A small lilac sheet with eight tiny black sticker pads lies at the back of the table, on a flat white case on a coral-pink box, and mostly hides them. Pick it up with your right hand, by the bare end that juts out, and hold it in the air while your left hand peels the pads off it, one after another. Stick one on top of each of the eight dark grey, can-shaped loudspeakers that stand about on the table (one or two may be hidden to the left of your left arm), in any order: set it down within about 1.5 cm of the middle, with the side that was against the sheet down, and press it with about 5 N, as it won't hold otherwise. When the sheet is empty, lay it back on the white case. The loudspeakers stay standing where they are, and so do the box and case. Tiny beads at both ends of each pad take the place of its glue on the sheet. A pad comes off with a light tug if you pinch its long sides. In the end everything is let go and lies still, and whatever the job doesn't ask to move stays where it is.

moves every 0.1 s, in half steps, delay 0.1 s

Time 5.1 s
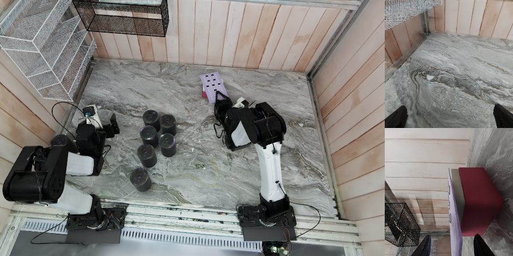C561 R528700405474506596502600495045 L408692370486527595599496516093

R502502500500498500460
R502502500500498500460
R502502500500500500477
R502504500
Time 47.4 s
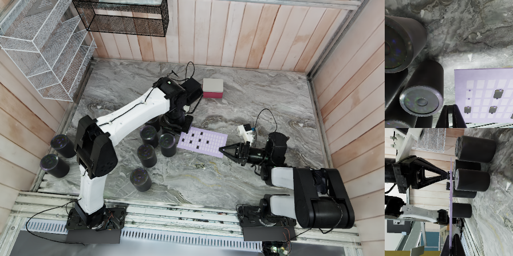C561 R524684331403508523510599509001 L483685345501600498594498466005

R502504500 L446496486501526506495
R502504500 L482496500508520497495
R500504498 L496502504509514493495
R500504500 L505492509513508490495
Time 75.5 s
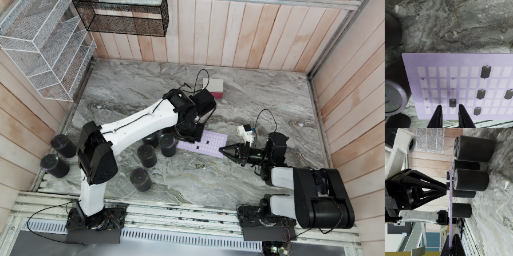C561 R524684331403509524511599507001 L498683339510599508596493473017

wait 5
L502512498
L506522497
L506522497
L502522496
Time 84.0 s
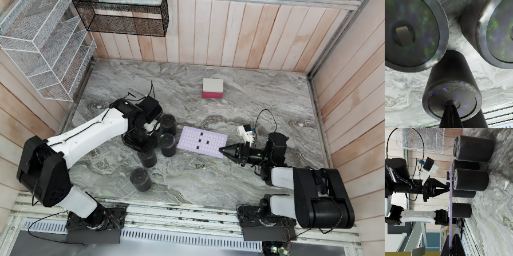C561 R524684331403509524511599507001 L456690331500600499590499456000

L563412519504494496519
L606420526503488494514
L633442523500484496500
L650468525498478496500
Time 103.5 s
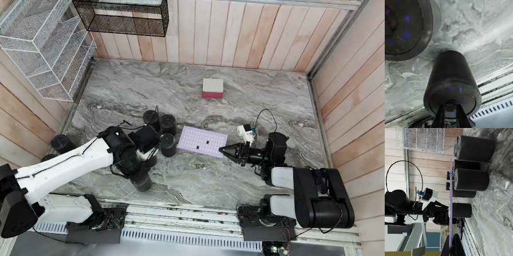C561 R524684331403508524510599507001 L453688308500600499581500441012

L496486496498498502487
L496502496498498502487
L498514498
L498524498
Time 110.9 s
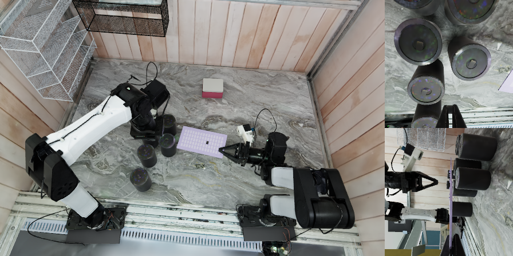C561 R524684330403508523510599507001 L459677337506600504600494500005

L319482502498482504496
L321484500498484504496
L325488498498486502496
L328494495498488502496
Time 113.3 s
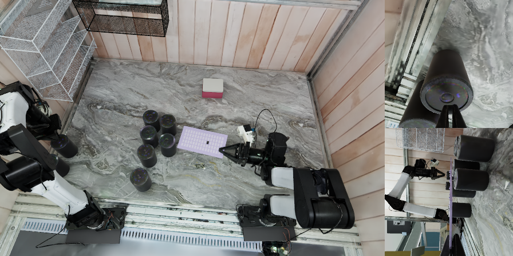C561 R524684331403509523511599508001 L374688342502600498591499540005

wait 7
L500508500
L500518500
L500522500
L498520502
L497510506502500502514
L497506506502500502508
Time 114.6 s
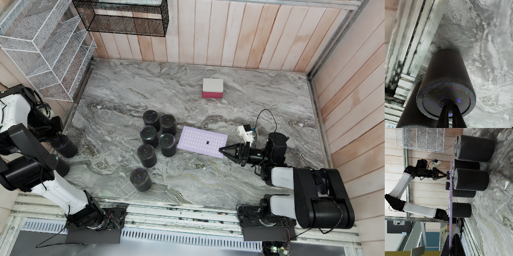C561 R524684331403509523511599508001 L375691341502600498591499540006

L496504504502500502505
L498504504
L498504502
hold
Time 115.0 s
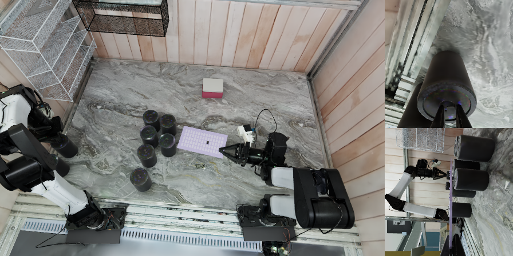C561 R524684330403508523511599508001 L374691341502600498591499540012

hold
L500486502
L500468502
L500462500
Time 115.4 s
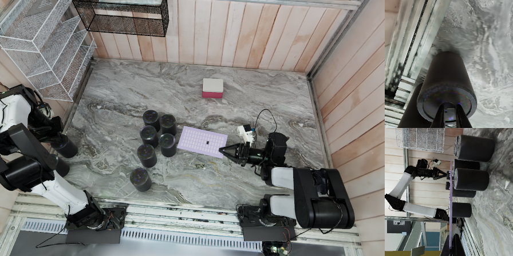C561 R524684330403508523511599508001 L374691341502600498591499540012

L500460500
L502480498500500500487
L504494496500500500487
L502506498
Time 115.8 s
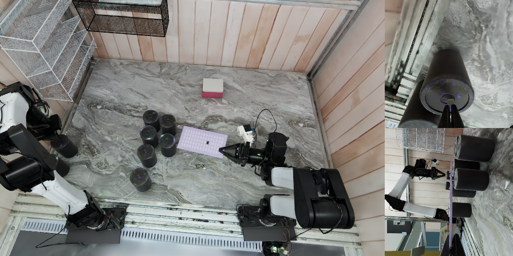C561 R524684330403508523511599508001 L374688341502600498591499540000

L502516498
L500526500
L498530502
L496522504
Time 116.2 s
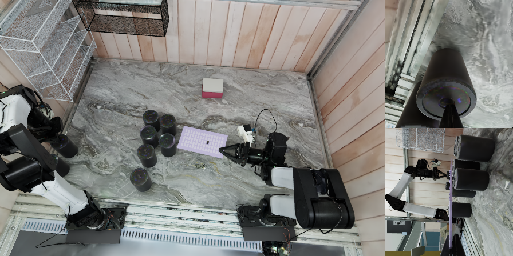C561 R524684330403508523511599508001 L375691341502600498591499540000

L497520506
L496520504
L496520504
L496520504
L498520504
L498520504
L496520504
L498520504
L498520504
L498520504
L496520504
L498520504
L498490504
L498460504
L533440504500506498519
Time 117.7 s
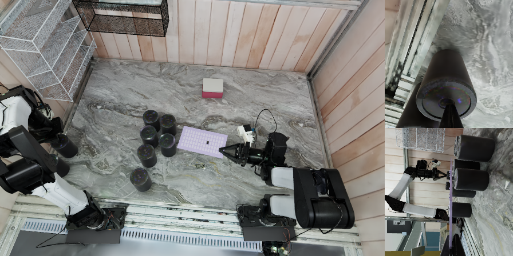C561 R524684330403508523511599508001 L375690341501600499591500540000

L569426502502512498519
L622432492500520496514
L658430488502522496500
L673440482503520494500
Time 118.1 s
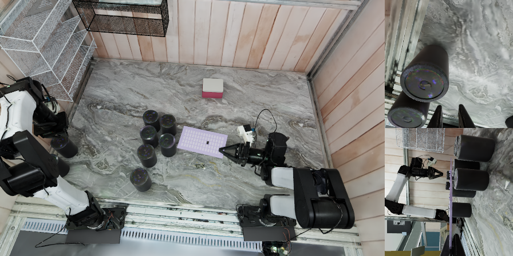C561 R524684330403508523511599508001 L385682343500600501595500531017

L674458476499516492500
L672472474497512490500
L672478476497510492500
L670482477499508492500
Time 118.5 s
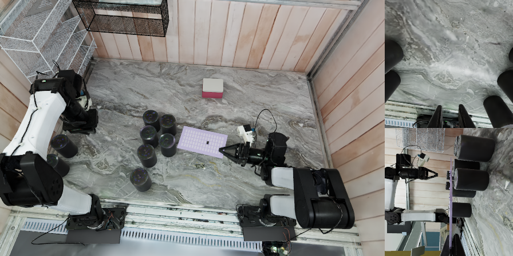C561 R524684330403508523511599508001 L414675342501600504599498514017

L669482479499506492500
L665480483501506494500
L668480493503506494500
L669488497501508494500
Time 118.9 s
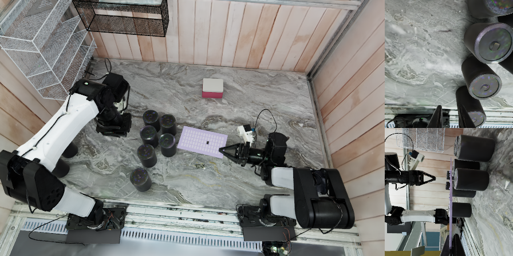C561 R524684330403508523511599508001 L446673339504600505600496498017

L667494499501508494500
L667496501504508496500
L671496503504510496500
L673498502506512495500
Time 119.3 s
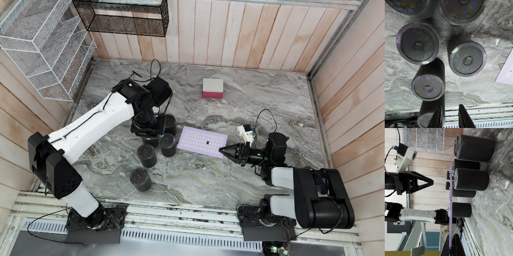C561 R524684330403508523511599508001 L474674338506600505599494487017

L669504501504512496500
L663512498504514498500
L658518494502514500500
L618522493502512502500
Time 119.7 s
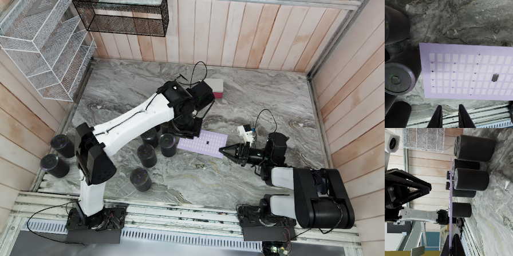C561 R524684330403508523511599508001 L504676339512599508596491475017

L578524491500508504500
L527526491499502508500
L510524499499498506500
L498518500498496504500
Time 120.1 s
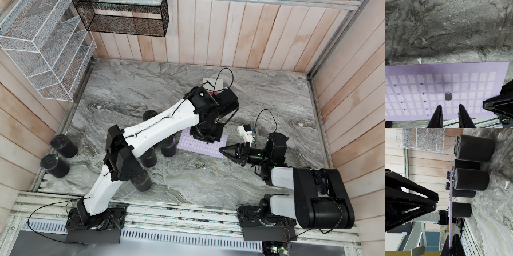C561 R524684330403508523511599508001 L514680338512599508595491471017

L498514500
L500512500
L502504502
L502504502
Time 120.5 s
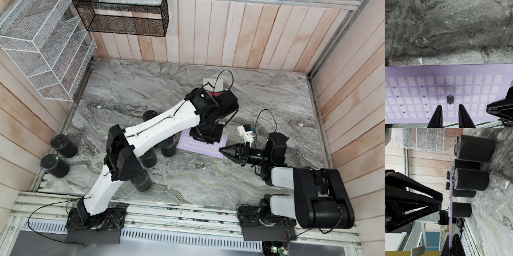C561 R524684330403508523511599508001 L513681337510599507595492471018

L502504502
L502504502
L502504502
hold
hold
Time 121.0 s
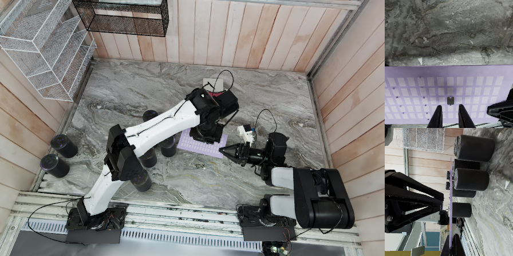C561 R524684330403508523511599508001 L513682338510599507596492472018

hold
L500496500
hold
hold
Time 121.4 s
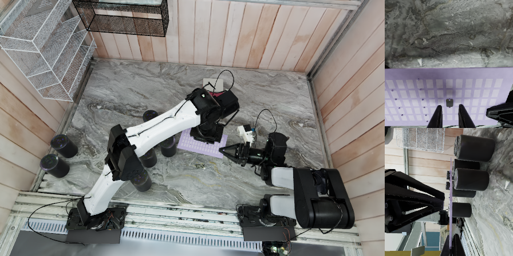C561 R524684330403508523511599508001 L514682338510599507596492472018

hold
L500510498
L500522498502500500500
L500522500
L500514498
R500496500 L500496498
R500494500 L500494498
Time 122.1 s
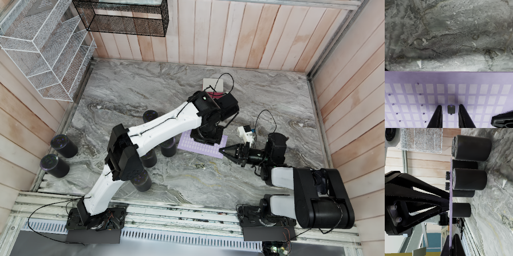C561 R524685331403510524511599505001 L514685338509599507596493473018

R498494500 L500494498
R498494500 L500494498
R498494500 L500494498
R500494500 L500496498
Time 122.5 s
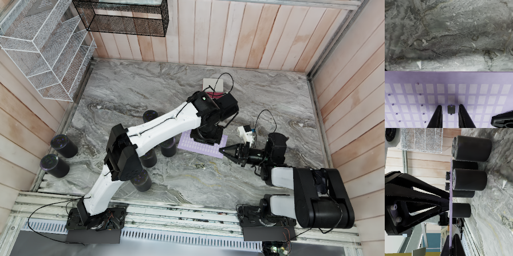C561 R524685331403509524511599506001 L514685338510599508596493473018

R500496498 L500498496
L500498496
L500500496
hold
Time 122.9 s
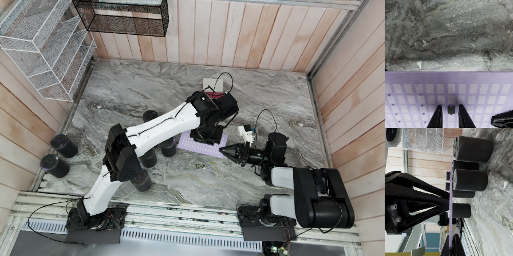C561 R524684331403509524511599507001 L514684338510599509596493473018

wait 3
L500500498498500500482
L500500498498500500482
L498502500498500502494
hold
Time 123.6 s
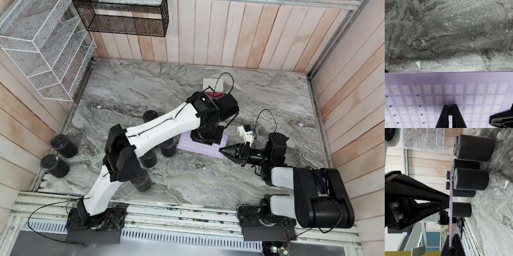C561 R524684330403509523510599507001 L514684338511599509596492472005

hold
hold
L496482498
L494464499
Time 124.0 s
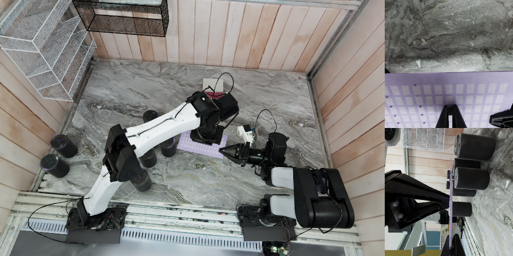C561 R524684330403508522510599509001 L514683337510599508596492472005

R501504506 L455456495500492502496
R501508506494506499500 L415462492498484502496
R501508506494506499500 L361470484494476505496
R501508506494506499500 L340450492500470496496
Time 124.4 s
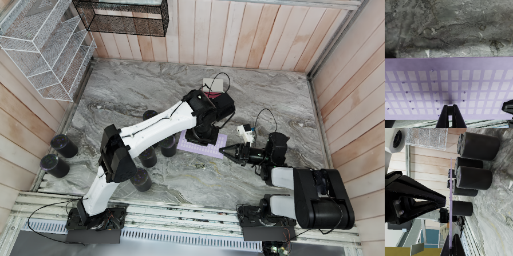C561 R524683330403507522510599511001 L502681334503600504597498476005

R500510504492504499500 L335446497505466489496
R500510502492504499500 L340458494507466489496
R500508502494502499500 L342476490503468492496
R500506500494500501500 L344488490501470494496
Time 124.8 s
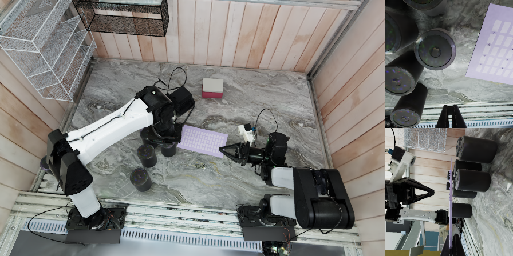C561 R524683331403508524511599510001 L473674331503600504600497496005

R500506498 L342494490502472496496
R500504498 L339496486502474496496
L339498482500476498496
L335500479498478498496
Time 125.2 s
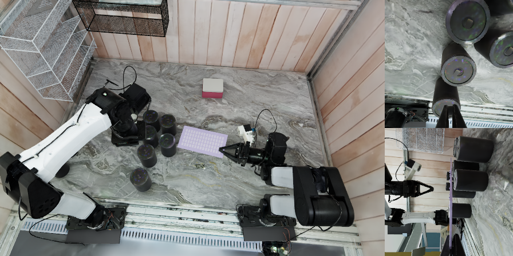C561 R525684331403509524510599507001 L444673330503600505598496517005

L336506476496482500496
L336510474494484501496
L338516472494488501496
L338518474494490501496
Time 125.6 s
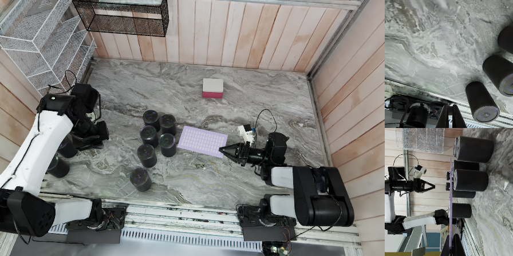C561 R525684331403509524510599507001 L415674327502600503592497538005

L340524474496492500496
L342526478496492500496
L343542484496492500496
L338550492498492500496
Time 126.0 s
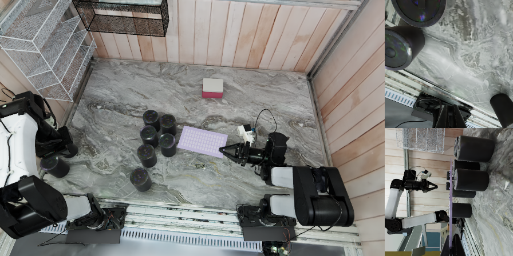C561 R524684331403508523510599507001 L388678321503600498585498553005

L372546505502498504496
L403538513505502507496
L446530518507508509496
L468530516507508509496
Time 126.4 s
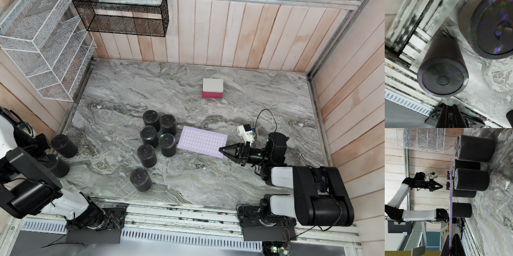C561 R524684331403508523510599508001 L373685320504600497582498557005

L479524510505504507496
L486520504
L488512503
L490510501
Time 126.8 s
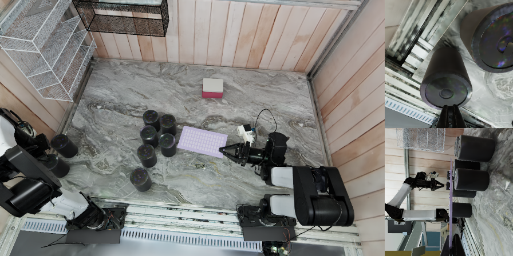C561 R524684331403508523510599508001 L371687321502600499583499556005

L492510499
L492510499
L494508499
L494504501
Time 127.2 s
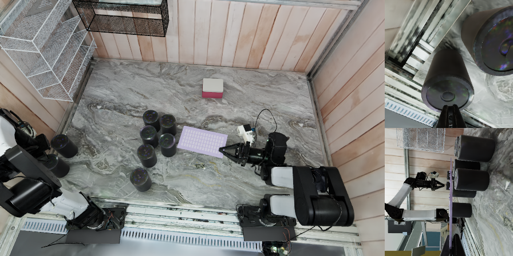C561 R524684331403508523510599508001 L371688321501600499583499556005

L498504500
hold
hold
hold
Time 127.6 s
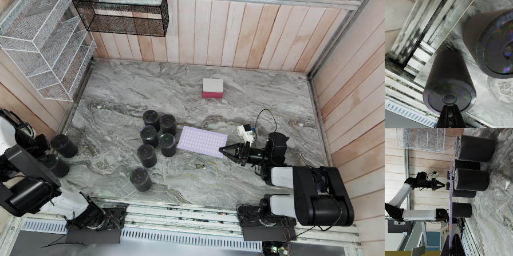C561 R524684331403508523510599508001 L370688321501600499583500556005

hold
L500506500
L500514500
L500518500
L500518500
L498510502502500500514
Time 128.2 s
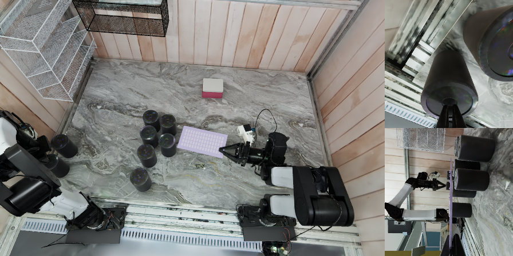C561 R524684331403508523510599508001 L371691320501600498583500556005

L498504502502500500508
L498500504502500500505
hold
hold
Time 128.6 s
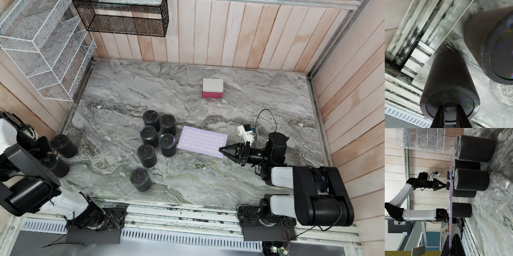C561 R524684331403508523510599508001 L371691321501600499583499556012

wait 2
L500484502
L500468502
L500462502
L500460500
L504480498500502500487
